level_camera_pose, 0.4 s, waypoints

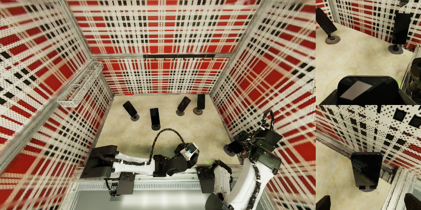R 519 559 176, 62 69 37, 50 1 -87, 93. L 197 600 150, 79 30 53, 56 -1 -83, 71. Camera 799, 0 77 63, 100 0 0
R630640294562569537550501413093 L549650288579530553556499417071

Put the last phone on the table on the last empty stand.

R630640294562569536550501413094 L552656292581521555556500417031
